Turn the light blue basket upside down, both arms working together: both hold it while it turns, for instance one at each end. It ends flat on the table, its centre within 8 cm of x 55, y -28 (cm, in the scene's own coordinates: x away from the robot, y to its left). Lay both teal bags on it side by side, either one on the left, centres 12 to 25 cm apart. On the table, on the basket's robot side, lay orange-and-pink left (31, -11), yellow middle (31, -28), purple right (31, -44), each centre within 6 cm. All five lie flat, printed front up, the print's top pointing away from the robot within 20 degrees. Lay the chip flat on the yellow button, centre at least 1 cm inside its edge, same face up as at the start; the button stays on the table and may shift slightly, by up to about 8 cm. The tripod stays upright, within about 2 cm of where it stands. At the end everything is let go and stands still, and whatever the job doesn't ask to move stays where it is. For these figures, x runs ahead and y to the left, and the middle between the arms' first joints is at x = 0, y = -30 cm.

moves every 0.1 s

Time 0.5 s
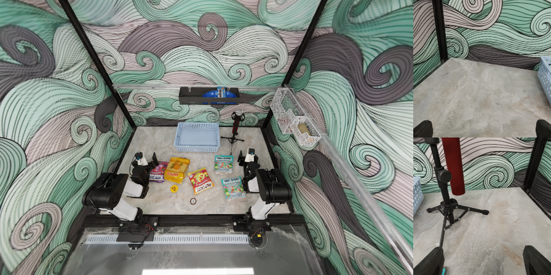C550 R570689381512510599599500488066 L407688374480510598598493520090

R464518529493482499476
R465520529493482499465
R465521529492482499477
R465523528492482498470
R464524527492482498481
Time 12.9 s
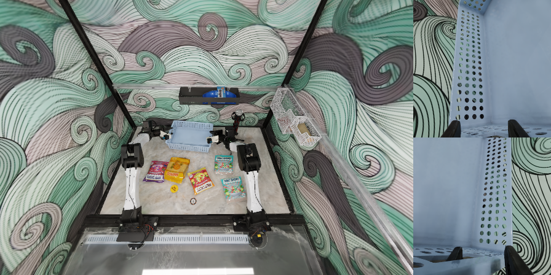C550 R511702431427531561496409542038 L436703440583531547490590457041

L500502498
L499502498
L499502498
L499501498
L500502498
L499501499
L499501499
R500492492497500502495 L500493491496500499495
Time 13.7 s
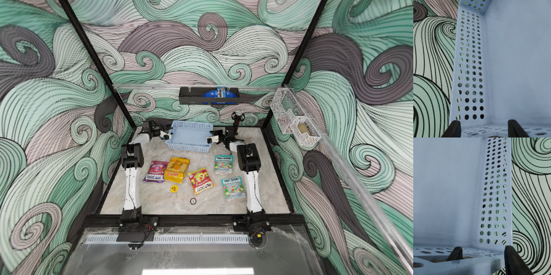C550 R511702431427531561496409542038 L436703440583531547490590458041

R499484483494499505495 L501485483493500497495
R498476479490499511494 L501476480488500492492
R497463479488499516500 L501467482486500487495
R496458483486499520500 L502462486483499483500
R495457484485498523500 L503459487481499480500
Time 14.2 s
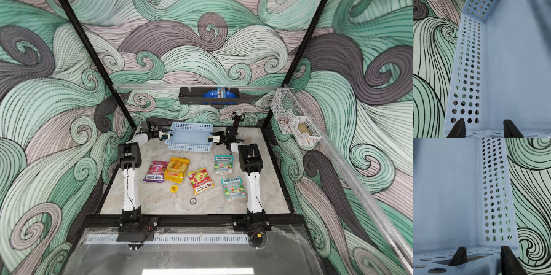C550 R512700427426532559506416554031 L436701434584533543496583444033

R494456484484498524500 L503459488479499479500
R493457483484497524500 L504459489479500478500
R492457483483496524500 L504459490478501478500
R491458483483495524500 L504459490478501478500
R491458483483495524500 L503460490477502479500
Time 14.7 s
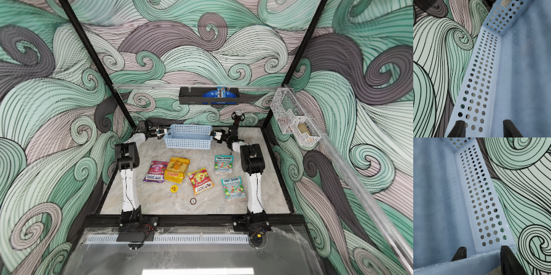C550 R512693425420525555530437572031 L435693430588525539516562423032

R492459483483495524500 L504461490477502479500
R492460484483495524500 L505462490477503479500
R493461485483495523500 L506462490477503479500
R493461486483495523500 L506463490478504479500
R495462487483495523500 L505463490479505479500
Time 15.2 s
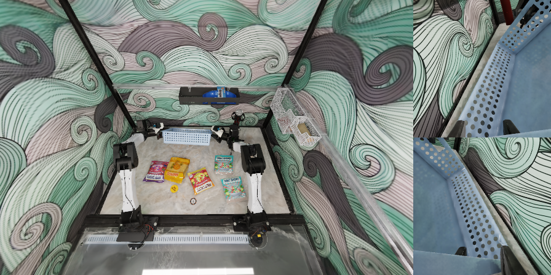C550 R510687423414516549543468584031 L435688428591518537530531410032

R496463489483495522500 L505464491480506480500
R497465492483496521500 L505464491480506481500
R498469494481497519495 L505464492480505482495
R497471496480498518495 L504463493480504484495
R497475499479499516490 L504464495481503486490
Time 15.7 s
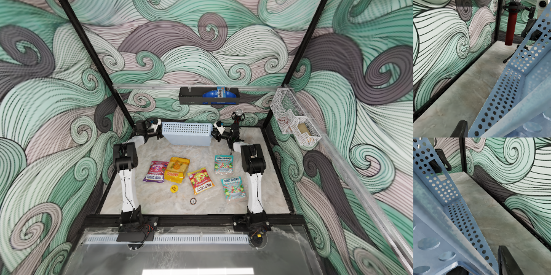C550 R509682421412509546546498589027 L435687428593511535536495407028

R497476503479500515490 L504463497484503489490
R496479505479501513490 L504464499485502491490
R496485505477502512491 L504465500485501493490
R495494505475503510492 L504468502485500494491
R495500507474503509493 L505469505485499495491
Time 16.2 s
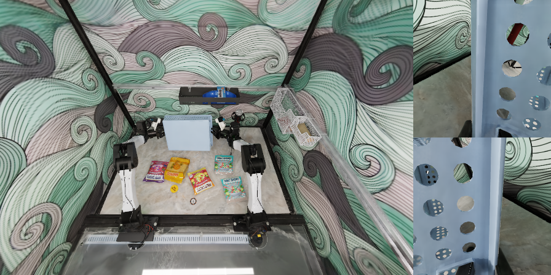C550 R508679423411509545545534582016 L435688427593513536538459417018

R494503508475504508495 L505472506483498496495
R494507510475506507495 L506476507481497496495
R494511510474507505505 L506482507479495496495
R494515511474508504500 L506488507478494495505
R495519512474510503500 L507493508478493495500
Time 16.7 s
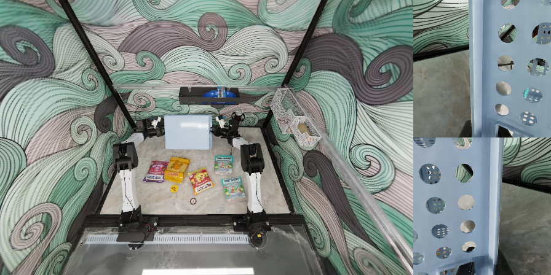C550 R507682426412517544544563564016 L434690429589523539544436437017

R496522513475512502500 L508495510479493496500
R496526514476513501500 L508498512479492496500
R496529515476514500500 L508502514479491496500
R497534516475514499500 L507507516479490496500
R497538517475515498500 L507509519479490497500
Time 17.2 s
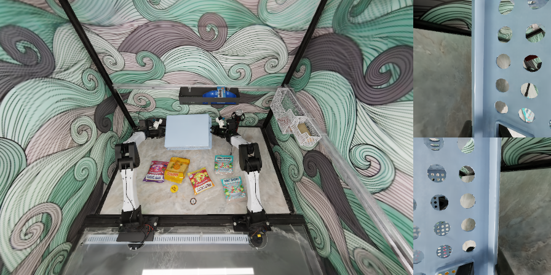C550 R507690430417528548548580536016 L434699431583537541552421467018

R497540516477515496500 L507510520481489498500
R497542514478515495500 L506511520483489498500
R497545510481513494500 L505512518486490498500
R497546507483512494500 L505513519489491499500
R498547504486510493500 L505513518493493499500
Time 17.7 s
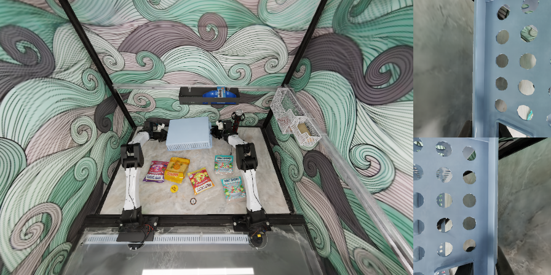C550 R508703436426542552553584508016 L435713432578551538556417496018

R497547501488509493500 L503512519496493500500
R494539498492506494500 L501506521501494500500
R493531497495504495500 L500499523506495500500
R493526498498503495500 L501497523508496500500
R493526498499502495500 L501499522508496500500
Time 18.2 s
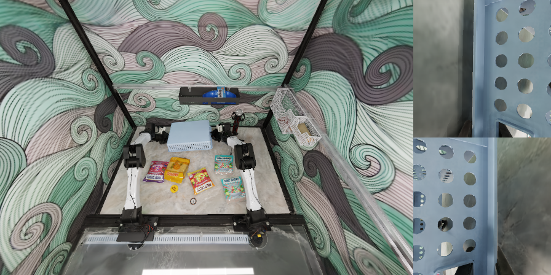C550 R508711437428546552554584499016 L435718432577553535555417505018

R495524498499502494514 L500499521508497500514
R496522497499502494507 L499498520508497500505
R501518495499504494500 L493499517508495501500
R505507494501505497500 L489502512507493501500
R513497494503508498500 L483500509507491501500
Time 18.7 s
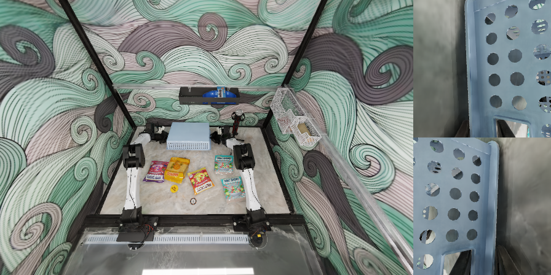C550 R510718436432550554557582495023 L434718434576551541554416505022

R519496492501511498500 L476499508506488502500
R524495488500513498500 L472498503505486503500
R527494485500515498500 L467497498504484503500
R526486480500514498500 L468490493504484503500
R525479478501514498500 L469482491505485503500
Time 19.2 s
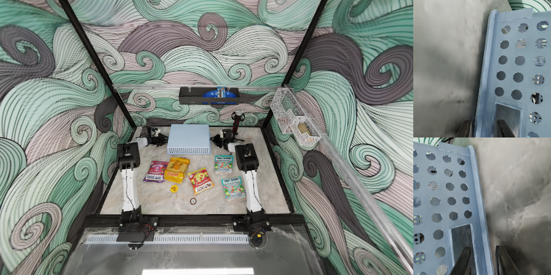C550 R515718428440552561556581486022 L428718428569552550553416514021

R520466479502512499500 L475469491506488503505
R516453482504509499500 L480456493508491503505
R510453493506506500500 L487457503510495503500
R507460501507504500500 L492460511512498502500
R505475503505503500500 L495466516513500502500
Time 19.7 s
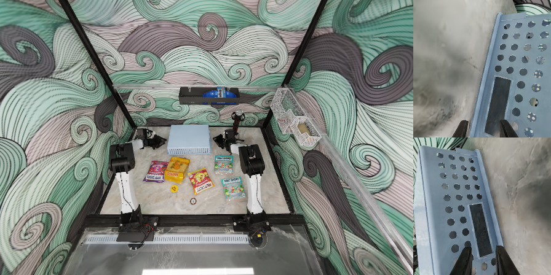C550 R519709423446552566555581481022 L423714421563556554553419523026

R506487501503502499500 L496472515511500501500
R505487500503502499500 L496473515511500501500
R505487500503501499500 L497472515512500501500
R503487500504501499500 L497472515512501501500
R502486502504501499500 L497475513511501501500
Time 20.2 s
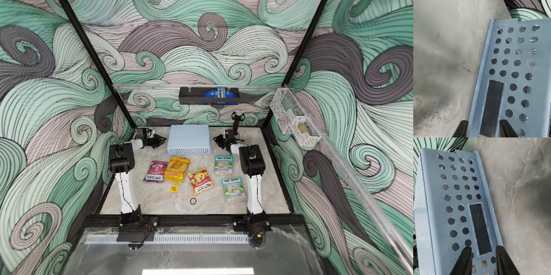C550 R520708422447553567555581480022 L422711423562555556554418521026

R501489502503500500500 L498481510508501500500
R501494502 L499488507505501500500
L501495503
L502499500
L502502499
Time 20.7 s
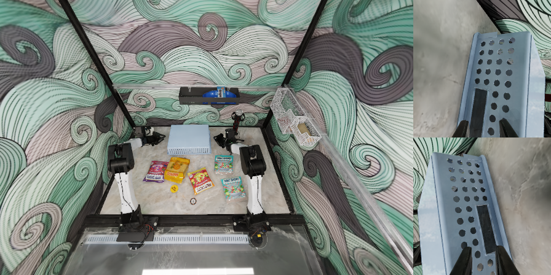C550 R520706423448552568555581481022 L421707425562552559554417515026

L501502499
L501502499
L501502499
L501502499
L501502499
L501502499
L501502499
L500502499
L501502499
L501502499
L500502499
L500502499
R496494489499497497500 L500502499
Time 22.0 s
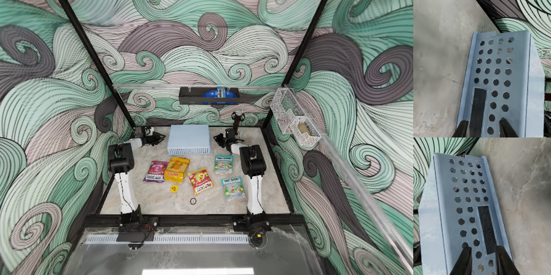C550 R520706423447551568556581482022 L421707425562551559554417515026

R493488478497494494500 L500502500
R492483466496491493505 L500502500
R493479460496490493505
R493483455495489495506
R495491452494489496500
